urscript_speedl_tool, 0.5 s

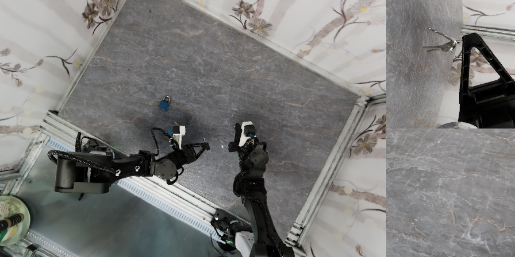R 179 822 49, -15 45 88, 99 10 12, 1. L 51 808 -25, 89 22 41, 17 -97 17, 31. Camera 920, 1 100 5, 100 -1 0

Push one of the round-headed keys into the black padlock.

speedl(in_tool([-0.022, -0.001, 0.016, -0.06, 0.00, -0.08]), a=5) # right
rq_move(255) # right
speedl(in_tool([-0.001, -0.020, 0.007, 0.04, 0.06, -0.02]), a=5) # left
rq_move(204) # left
